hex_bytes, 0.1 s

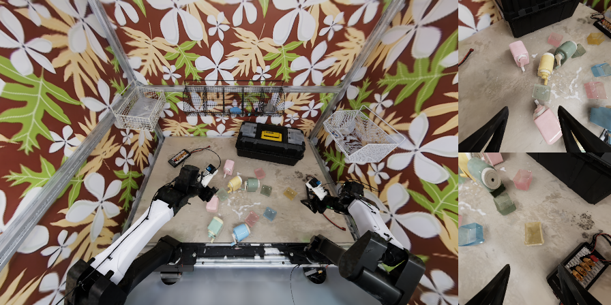R 393 703 273, -44 75 49, 77 3 63, 71. L -86 634 307, 47 72 51, 74 -1 -67, 74. Camera 795, 0 78 63, 100 0 0

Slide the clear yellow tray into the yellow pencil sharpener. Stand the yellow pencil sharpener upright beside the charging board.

7EB80680D80E80180640C7ED81E8977B283883F375
